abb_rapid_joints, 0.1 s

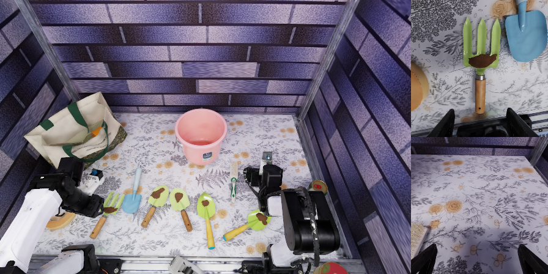R joints 1 87 20 39 4 1, 368 -314 60, 88 -8 -47, -7 -100 3, 94. L joints 4 59 47 -72 3 17, 166 312 109, 13 -3 -99, -22 -98 0, 60. Camera -142 -85 881, 64 1 -77, 1 -100 0
T_ROB_R: MoveAbsJ [1.1,87.2,19.6,39.2,4.3,1.0], vmax, fine, tool0;
T_ROB_R: g_MoveTo 93.6;
T_ROB_L: MoveAbsJ [4.4,58.9,47.2,-71.6,2.7,17.3], vmax, fine, tool0;
T_ROB_L: g_MoveTo 59.7;

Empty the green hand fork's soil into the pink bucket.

T_ROB_L: MoveAbsJ [5.6,55.6,43.1,-69.2,4.0,20.4], vmax, fine, tool0;
